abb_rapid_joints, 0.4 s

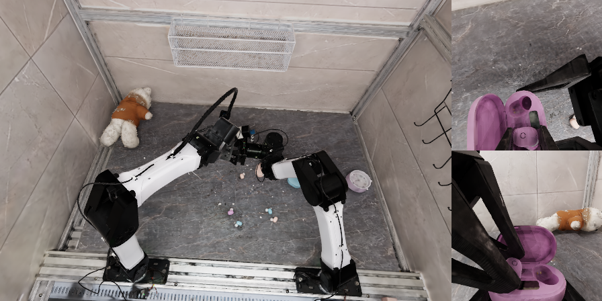R joints 27 134 72 69 -61 10, 408 59 149, 4 100 6, 100 -4 -7, 59. L joints -38 100 83 -36 -21 -20, 392 67 182, 65 -8 -76, -19 -98 -6, 23. Camera -84 40 869, 55 1 -83, 5 -100 3
T_ROB_R: MoveAbsJ [27.1,133.7,71.9,69.3,-61.3,10.4], vmax, fine, tool0;
T_ROB_R: g_MoveTo 58.9;
T_ROB_L: MoveAbsJ [-38.5,99.9,82.5,-36.2,-20.7,-19.7], vmax, fine, tool0;
T_ROB_L: g_MoveTo 23.2;

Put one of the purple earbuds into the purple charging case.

T_ROB_R: MoveAbsJ [27.1,133.7,71.8,69.2,-61.2,10.4], vmax, fine, tool0;
T_ROB_R: g_MoveTo 48.5;
T_ROB_L: MoveAbsJ [-38.8,98.9,84.0,-38.7,-20.7,-19.9], vmax, fine, tool0;
T_ROB_L: g_MoveTo 34.3;
